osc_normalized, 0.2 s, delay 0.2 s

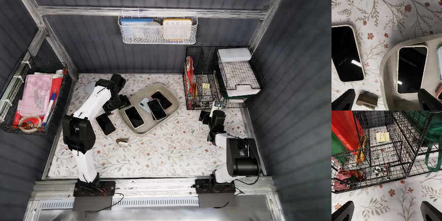R 393 -326 78, 86 -11 -50, -16 -98 -7, 89. L 397 206 118, 10 4 -99, 49 -87 2, 88. Camera -117 -31 992, 50 -3 -87, -3 -100 2

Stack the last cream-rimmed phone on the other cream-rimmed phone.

[0.000, 0.000, 0.000, 0.000, 0.000, 0.000, -1.00, 0.021, -0.091, -0.182, 0.012, -0.025, -0.017, -0.99]
